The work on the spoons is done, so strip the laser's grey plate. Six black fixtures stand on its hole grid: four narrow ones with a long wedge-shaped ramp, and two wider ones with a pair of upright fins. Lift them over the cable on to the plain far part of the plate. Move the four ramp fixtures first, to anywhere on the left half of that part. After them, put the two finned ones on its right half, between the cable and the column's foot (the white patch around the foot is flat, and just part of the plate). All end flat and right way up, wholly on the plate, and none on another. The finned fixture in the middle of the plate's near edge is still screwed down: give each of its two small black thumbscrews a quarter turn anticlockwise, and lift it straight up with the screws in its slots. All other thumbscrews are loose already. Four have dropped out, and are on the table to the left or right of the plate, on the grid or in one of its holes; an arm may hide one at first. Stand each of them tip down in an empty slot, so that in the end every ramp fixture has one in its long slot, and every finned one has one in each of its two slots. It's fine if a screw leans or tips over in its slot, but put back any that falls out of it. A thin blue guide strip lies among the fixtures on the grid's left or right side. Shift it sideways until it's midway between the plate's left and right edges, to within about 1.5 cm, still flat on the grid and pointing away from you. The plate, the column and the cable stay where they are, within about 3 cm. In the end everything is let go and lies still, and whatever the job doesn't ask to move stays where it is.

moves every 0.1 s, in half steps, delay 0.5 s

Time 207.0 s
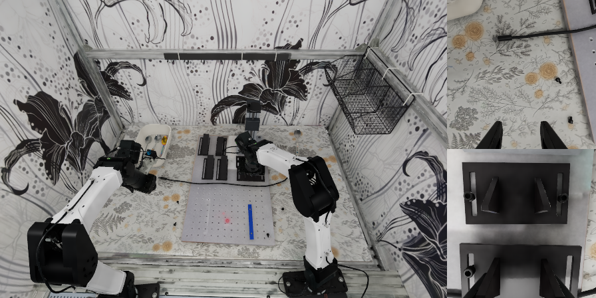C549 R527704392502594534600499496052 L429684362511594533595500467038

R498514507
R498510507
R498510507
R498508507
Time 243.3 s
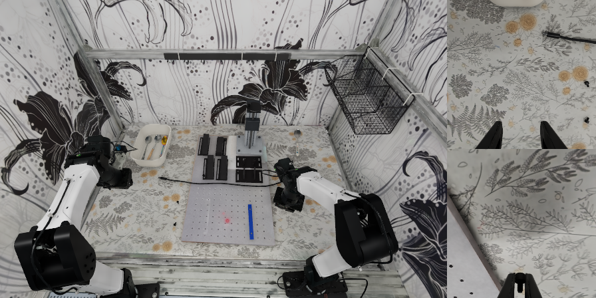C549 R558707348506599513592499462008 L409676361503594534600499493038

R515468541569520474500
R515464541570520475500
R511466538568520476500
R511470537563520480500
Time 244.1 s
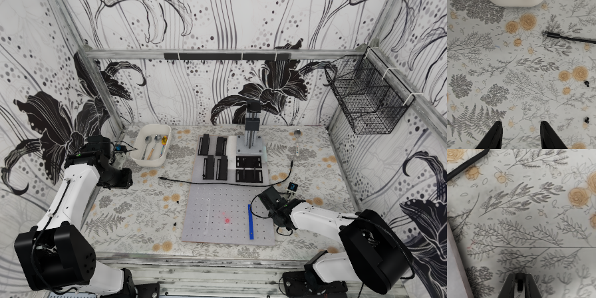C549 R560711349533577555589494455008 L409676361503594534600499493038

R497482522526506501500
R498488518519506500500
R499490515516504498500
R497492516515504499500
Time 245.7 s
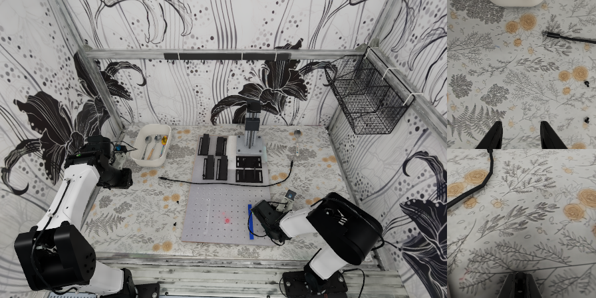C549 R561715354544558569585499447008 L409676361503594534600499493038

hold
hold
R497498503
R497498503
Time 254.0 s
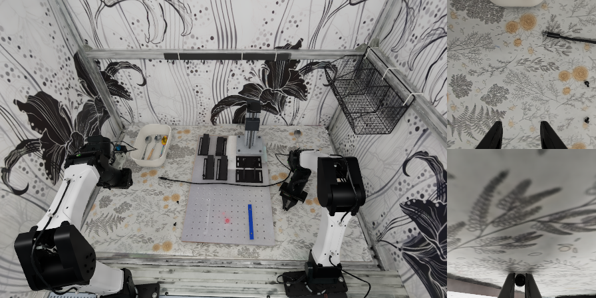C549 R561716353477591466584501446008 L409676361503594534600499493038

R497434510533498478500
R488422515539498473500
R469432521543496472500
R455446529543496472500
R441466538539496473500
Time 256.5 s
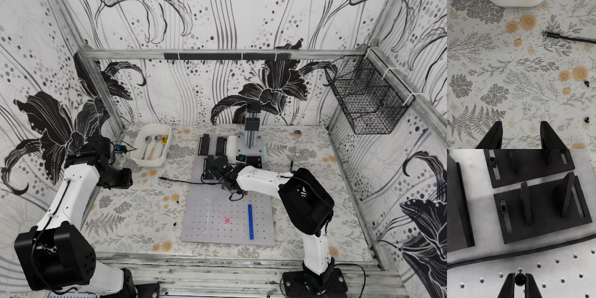C549 R510704377516581556596500472008 L409676361503594534600499493038

R435472550540496494500
R446476545537496496500
R456476539533498497500
R470484530525500498500
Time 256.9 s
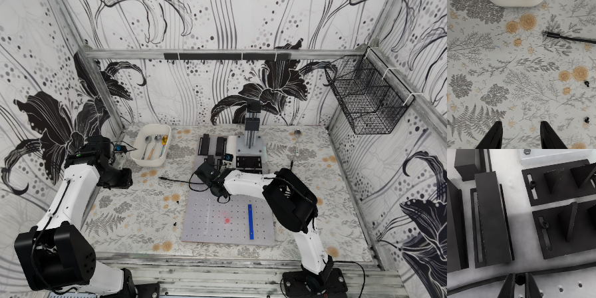C549 R499704384516569570597501477008 L409676361503594534600499493038

R479488524521500499500
R484492521517502500500
R487496517513502502500
R493502511511502500500
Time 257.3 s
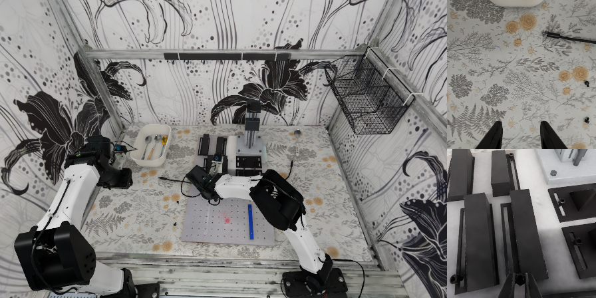C549 R491705389515559579598500481008 L409676361503594534600499493038

R496504508508502499500
R498502507508502497500
R502504506507502495500
R504506505507502495500
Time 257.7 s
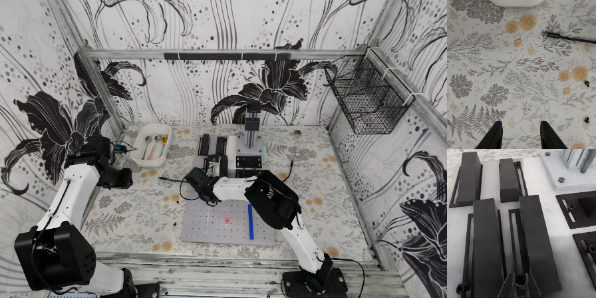C549 R490706391515554583598502481008 L409676361503594534600499493038

R504504505507502495500
R504502505505502496500
R502500506506502498500
R502498506506502498500
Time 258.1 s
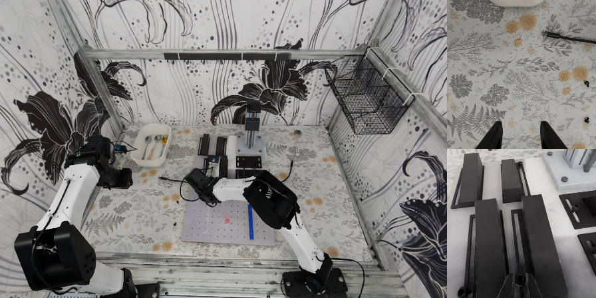C549 R489707391514554583598503481008 L409676361503594534600499493038

R502498506506502498500
R500496506505502496500
R502496506505502496500
R501498504
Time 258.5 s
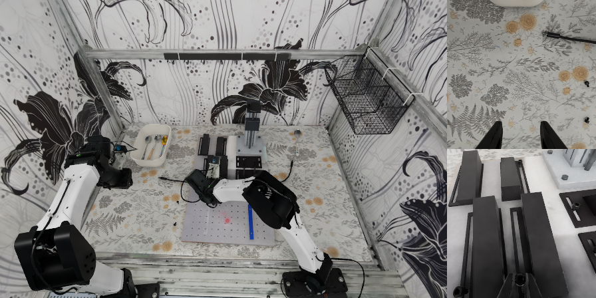C549 R489708391514553583598503482008 L409676361503594534600499493038

R499494504
R497494503
R496494501
R496496501
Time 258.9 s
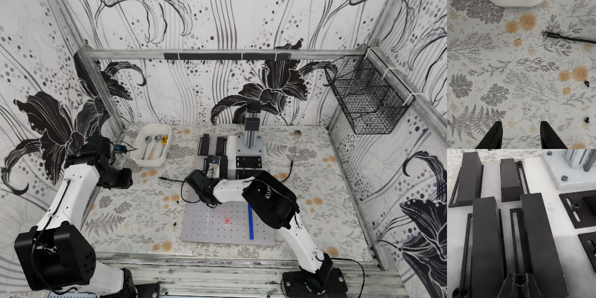C549 R490708391515552584598502481008 L409676361503594534600499493038

R496496501
R496496501
R496496501
R496498501
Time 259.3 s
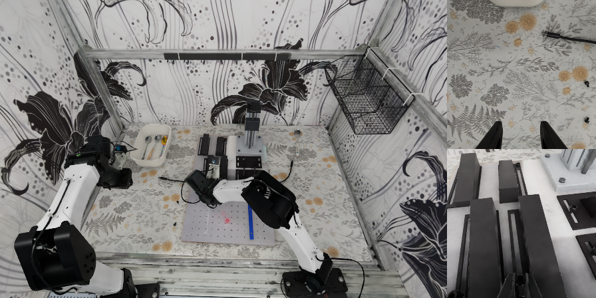C549 R490708392516551584598501481008 L409676361503594534600499493038

hold
hold
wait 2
R502500499
hold
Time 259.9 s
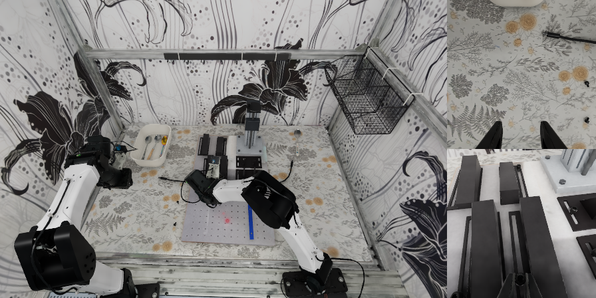C549 R490708392516551585598501481008 L409676361503594534600499493038

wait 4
R504500499
R504500499
R504500499
R504500499
R504500499
R504500499
hold
hold
R498494501
R498494501
R498496501
R498496501
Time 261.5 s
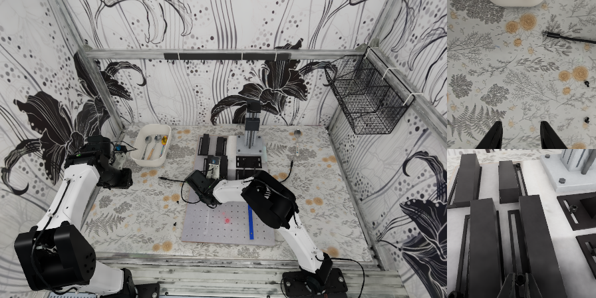C549 R490708392516551584598501481008 L409676361503594534600499493038

R498496501
R500496500
R500496500
R500496500
R498494501
R498494501
R500494500
R500494500
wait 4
R502508499
R502512499
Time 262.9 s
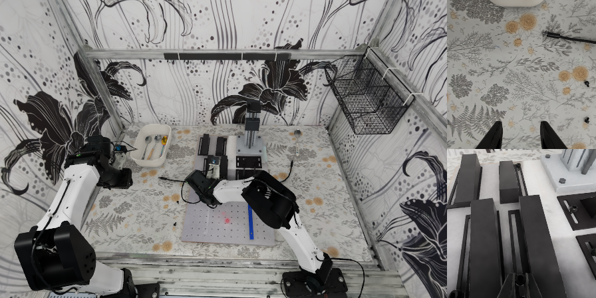C549 R490708392515551585598502481008 L409676361503594534600499493038

R502518499497502497500
R502520499
R503524497
R504528499496500495500
R504528499496500495500
R504528499496500495500
R501528497
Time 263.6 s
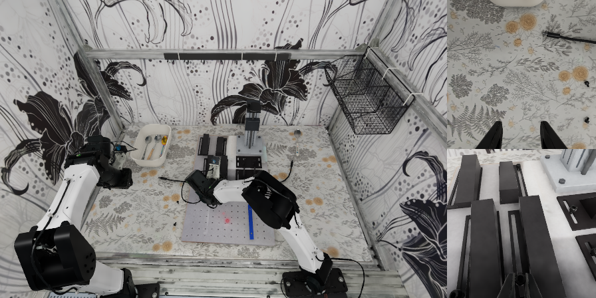C549 R490708392516551585598501481008 L409676361503594534600499493038

R501528497
R501528497
R502524499
R502516499
R500504500
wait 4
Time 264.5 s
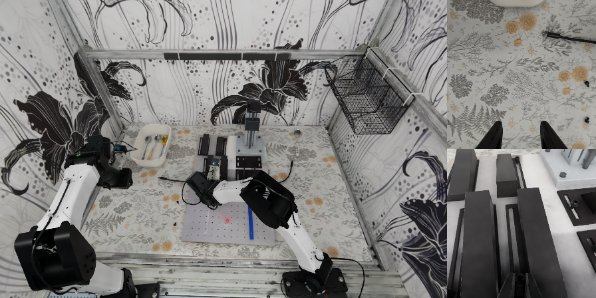C549 R491711391517552584598499481008 L409676361503594534600499493038

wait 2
R498498501
R498492501501502502500
R497486503
R497482503501500504500
R497482503
R499482503
R496482501
R496482501
R496482501
R499482503
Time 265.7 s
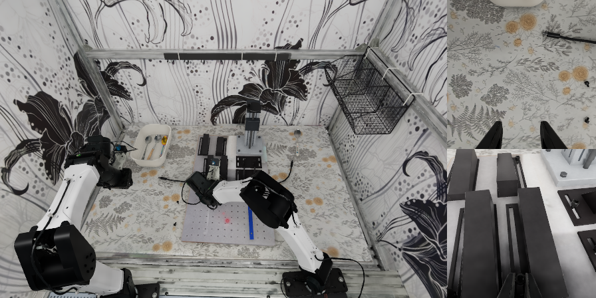C549 R490711391517552584598499481008 L409676361503594534600499493038

R498482501
R496482501
R496482501
R499484503
R499484503
R498484501
R500488500
R503494501
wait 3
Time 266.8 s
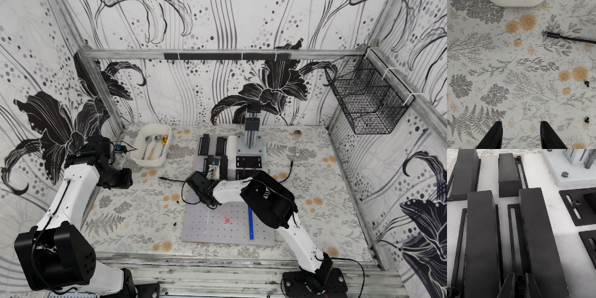C549 R490710391515552584598500482008 L409676361503594534600499493038

R502504499
R502508499
R504512499499502498500
R504514499
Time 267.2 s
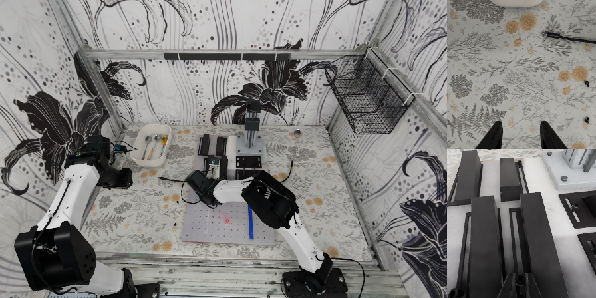C549 R490709391515552584598501482008 L409676361503594534600499493038

R504518499499502496500
R506520498
R506520498498502494500
R506520498498502494500
R506520498498500494500
R506520498498500494500
R506520500498500494500
R506520498498500494500
R506520498498500494500
R504518499
R504516499
R502510499
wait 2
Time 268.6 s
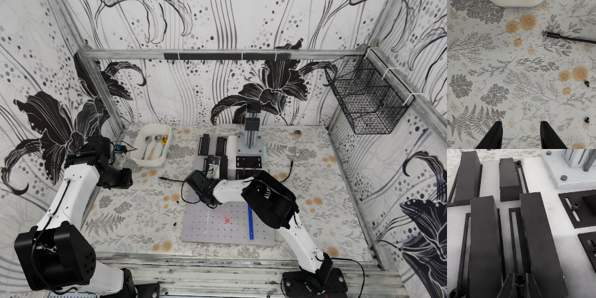C549 R490709391515552584598502481008 L409676361503594534600499493038

hold
R500500500500500500514
hold
hold
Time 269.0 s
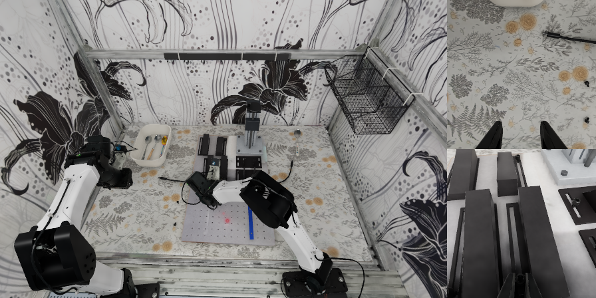C549 R490711391516552584598500481008 L409676361503594534600499493038

R500500500500500500491
R500500500500500500495
R502500499500500500494
hold
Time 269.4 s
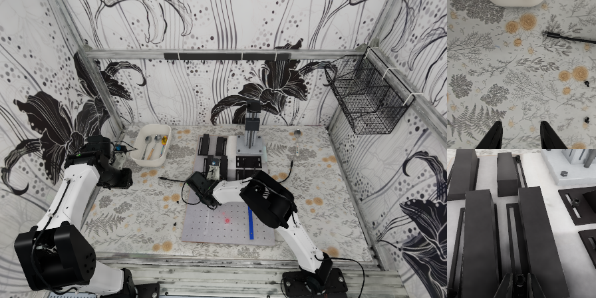C549 R490711391516552584598500481021 L409676361503594534600499493038

hold
hold
hold
hold
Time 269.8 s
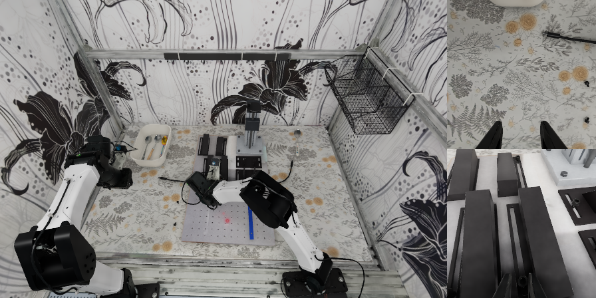C549 R490711391516552584598500481015 L409676361503594534600499493038

R496488501503500501500
R496478501503500503500
R495468504505500507500 L507504495497502499500
R496458506505502509500 L514510491496504499500
R494450506508500510500 L535526479490510501500
R491440505508500512500 L554542466485512501500
R491438505508500512500 L568550457482516502500
R493438505508500510500 L568546457484514502500
R495444504507500508500 L564540458486512503500
R495452504505500507500 L543526470492506501500
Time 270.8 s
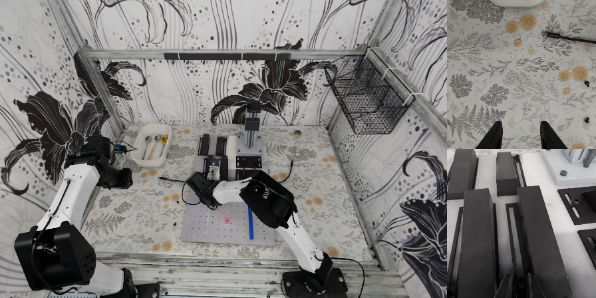C549 R490711391516552584598499481013 L410677360503594533600500492038

R497446503505500507500 L541526471492506503500
R498436501505500507500 L546530469491506503500
R498426501505500507500 L559540462487510505500
R496432501505500507500 L546530469491508503500
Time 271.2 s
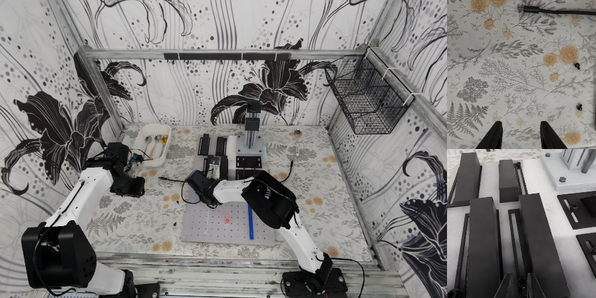C549 R490708392515551585598502481013 L422686354506597522598499481038

R508432497500498506500 L543534470491506503495
R519432493498496507500 L546540469489506504495
R526428489496494508500 L557550463483510506490
R522440490496496508500 L544540470487506505490
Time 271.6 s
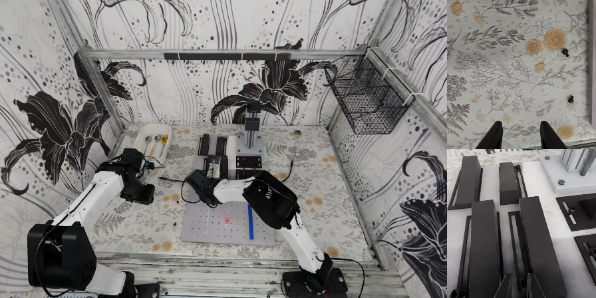C549 R490705391515551585598502481013 L430691349506599516597499474038

R536454483489492506500 L537546472487504505493
R554468473482488504500 L536548470487504505500
R566472466480484503500 L540554469486506507500
R567464468481484507500 L534550471487504507500
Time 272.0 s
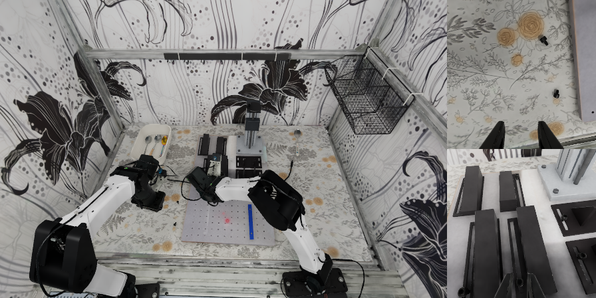C549 R493699390515551585598502482013 L439696344505599510594498467030

R562464465480482509500 L522542479491500505500
R564472460477480508500 L514536485493498505500
R544480468481482507500 L508530487493498505500
R546482467480482505500 L504524488495498504500
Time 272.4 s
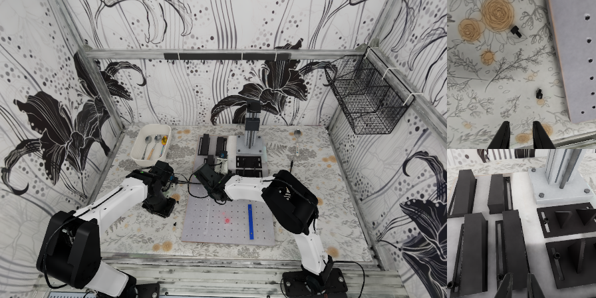C549 R502696387513556582599501483013 L446703340504600504592498462024

R549484464480480505500 L499520490
R565486456478480504500 L496520489
R549482466482482504500 L496518489495498504500
R546480467482482504500 L496516489495500504500
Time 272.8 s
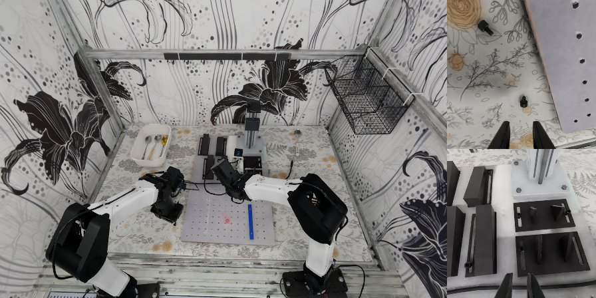C549 R515692383509563577599501488013 L450708338503600502592498460024

R548486462480480505500 L496512489495500504500
R564490452476478504500 L495510487495500504500
R549488459480482505500 L495510487493500505500
R545486459480480503500 L493510487493500505500
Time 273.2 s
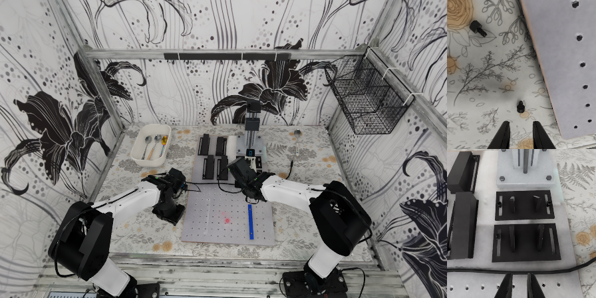C549 R526690379505570572600500492013 L450709338503600502592498460024

R546490456478478504500 L493510487495498504500
R560492449475476502500 L494506489
R549492457480480503500 L497502491
R543492453480478503500 L499498498
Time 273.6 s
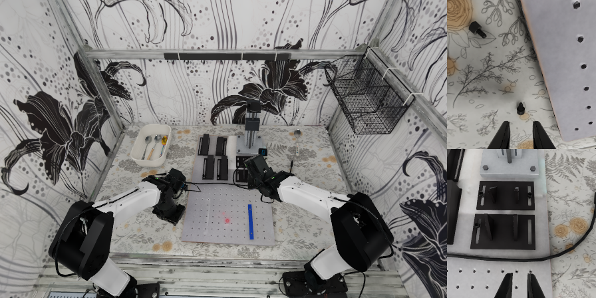C549 R537689375502575566600500496013 L450709339503600502592498460024

R544494451477476502500
R557492446477476502500
R544490455482480504500
R539486454482478504500
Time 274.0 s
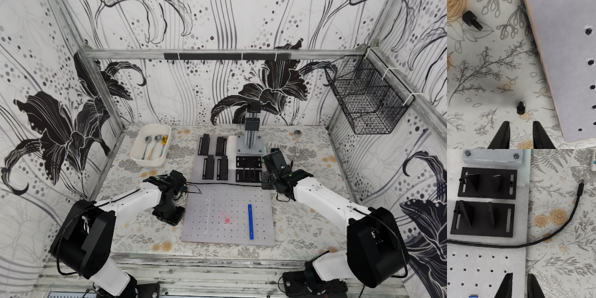C549 R548687371500581559600499500013 L450711337502600500592499461024

R541486454480476505500
R547482454480476505500
R536474464487478505500
R522468471491476505500
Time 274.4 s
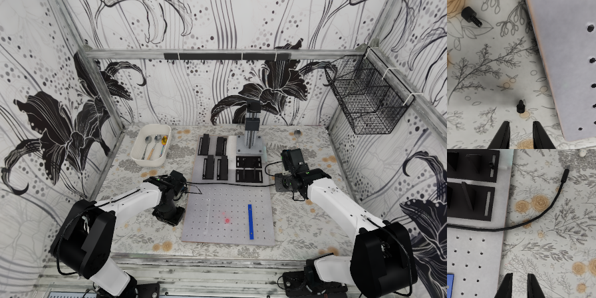C549 R559687366500586551600497505013 L450711337501600500592499461024

R512470474494478506500
R511470477496482508500
R510472481496484508500
R503472484498486507500
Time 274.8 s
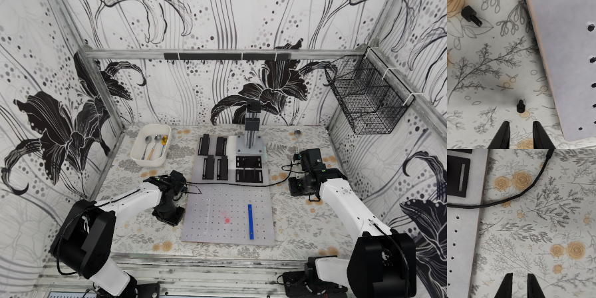C549 R570688360499592540599497510012 L450711337501600499592499461024

R499472490501488508500
R491476493501490508500
R494476494501490510500
R496476495501492510500
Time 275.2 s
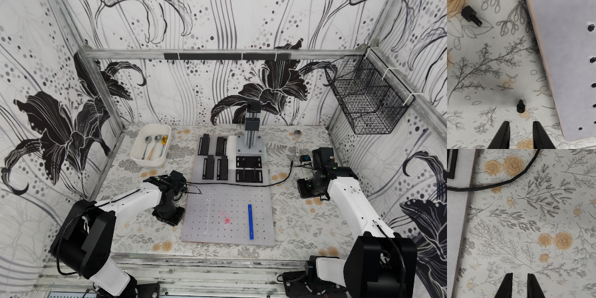C549 R575687356497594535599497516012 L450711337501600499592499461024

R500476494501492508500
R496478495501492508500
R489480498501492508500
R485480499503494509500
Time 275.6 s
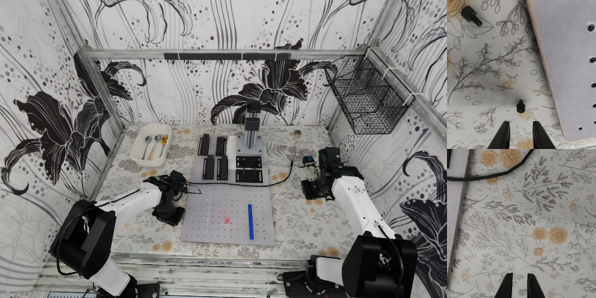C549 R577687355497595532598497519012 L450711337501600499592499461024

R484482502503496509500
R484480502504496511500
R484480502504496511500
R485482501503496509500
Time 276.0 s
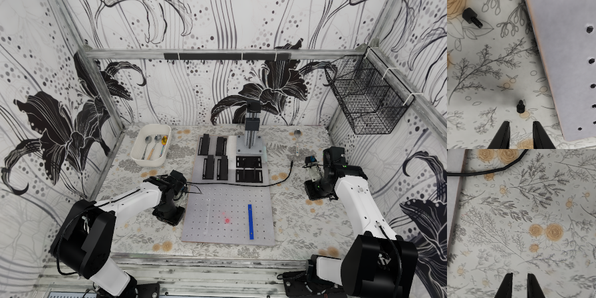C549 R579686354497595531598496521012 L450711337501600500592499461024

R489488500502498506500
R494494500
R497496499
hold
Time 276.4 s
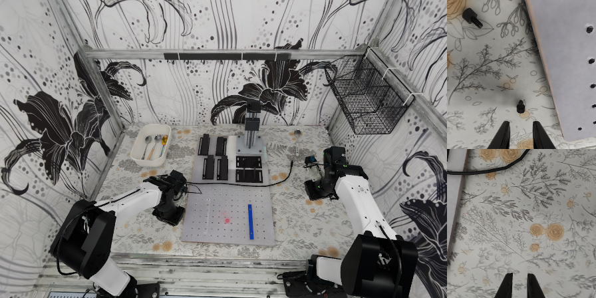C549 R578685354495595532598498522012 L450711337501600500592499461024

R501496502
hold
hold
hold
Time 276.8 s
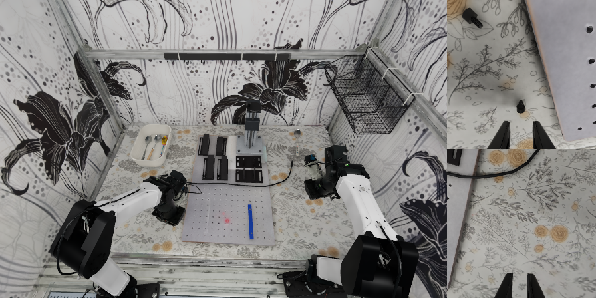C549 R577684354492595531597501523012 L450711337501600500592499461024

hold
L500504500
L500508500
L501516502
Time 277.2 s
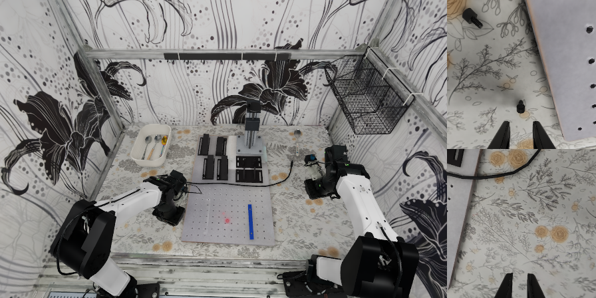C549 R577683354492594532597501523012 L450711337501600500592499461024

L501524502500502500500
L500526500
L497532497
L495536493
L495536491
L495532491
L495528491
L495528491
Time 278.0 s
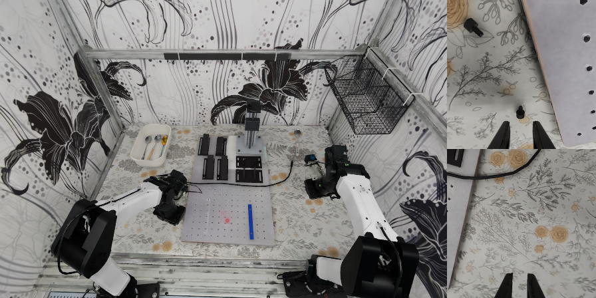C549 R577683354492594532597501523012 L450711339502600502592499461024

L496526489
L496522489494504502500
L496520489494504502500
L494518489
